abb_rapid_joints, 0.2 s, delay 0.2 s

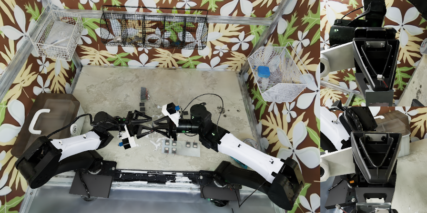R joints 49 59 38 8 -39 6, 135 19 275, 0 98 -19, 97 -5 -26, 28. L joints -35 60 12 65 53 61, 139 43 273, 1 -99 17, -27 -17 -95, 64. Camera -169 -16 926, 52 3 -85, 9 -100 2
T_ROB_R: MoveAbsJ [49.0,59.3,37.9,7.9,-39.1,5.6], vmax, fine, tool0;
T_ROB_R: g_MoveTo 28.3;
T_ROB_L: MoveAbsJ [-35.3,59.7,12.5,64.8,52.8,60.9], vmax, fine, tool0;
T_ROB_L: g_MoveTo 64.3;

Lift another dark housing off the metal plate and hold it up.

T_ROB_R: MoveAbsJ [50.0,60.3,38.2,9.1,-37.7,6.3], vmax, fine, tool0;
T_ROB_R: g_MoveTo 14.8;
T_ROB_L: g_MoveTo 64.9;
